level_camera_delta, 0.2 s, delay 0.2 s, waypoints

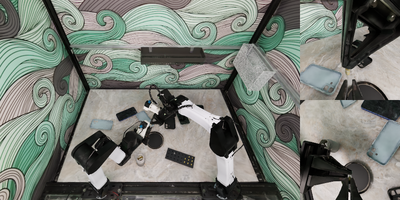R 15 753 462, -60 80 -3, 38 32 87, 4. L 1 793 445, 60 21 77, 79 0 -62, 10. Camera 908, 0 77 64, 100 0 0

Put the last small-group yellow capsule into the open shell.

R502498498500501500499 L500500500500500500497
